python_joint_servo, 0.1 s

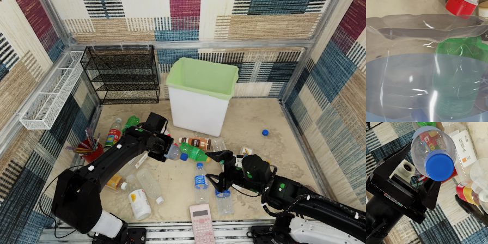R joints 54 50 34 -5 0 114, 195 -40 225, 54 76 -37, -54 -3 -84, 87. L joints -26 86 67 -46 11 -91, 305 117 148, 28 -35 -89, 82 -39 42, 54. Camera -119 49 868, 63 0 -78, -2 -100 -2
right.servo_j([0.948, 0.865, 0.588, -0.081, -0.005, 1.985])
right.gripper.move(0.087)
left.servo_j([-0.462, 1.496, 1.177, -0.802, 0.186, -1.587])
left.gripper.move(0.054)

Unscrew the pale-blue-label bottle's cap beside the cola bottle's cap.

right.servo_j([0.946, 0.870, 0.562, -0.043, -0.002, 1.988])
right.gripper.move(0.088)
left.servo_j([-0.481, 1.436, 1.129, -0.704, 0.248, -1.632])
left.gripper.move(0.047)
